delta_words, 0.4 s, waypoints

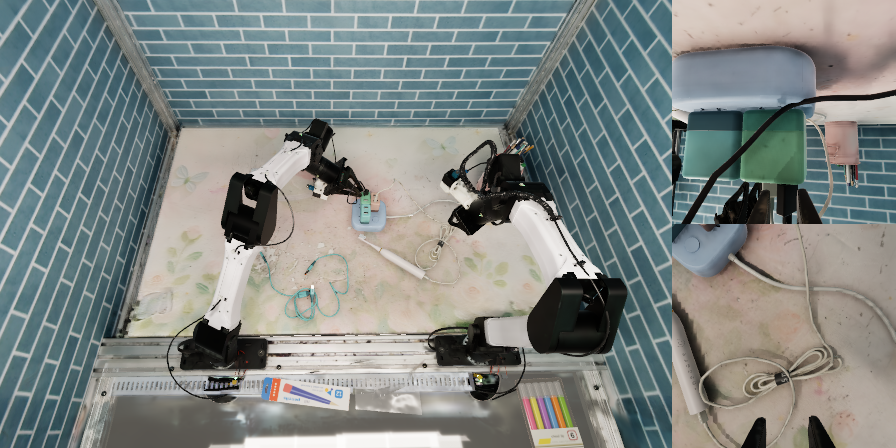R 309 784 457, -26 91 33, 79 0 62, 25. L 71 839 576, 79 58 -18, 22 0 98, 17. Camera 930, 1 87 49, 100 -1 0

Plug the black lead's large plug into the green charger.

R down 1 tipaway 0 close 1 L left 40 up 65 tipaway 6 cw 5 tipleft 2 open 1
